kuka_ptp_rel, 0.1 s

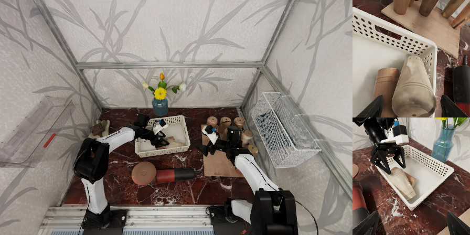R joints -2 71 40 -8 -51 -30, 320 -185 197, 52 76 -38, 82 -57 -1, 93. L joints -23 115 79 -23 45 25, 380 13 115, 5 -80 -60, -89 -30 33, 78. Camera -91 -45 878, 64 -1 -76, -4 -100 -1

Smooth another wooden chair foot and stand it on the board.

R: GRIP(94.8)
L: PTP_REL {A1 -0.17, A2 0.09, A3 -0.86, A4 1.12, A5 -0.20, A6 -0.21}
L: GRIP(76.6)
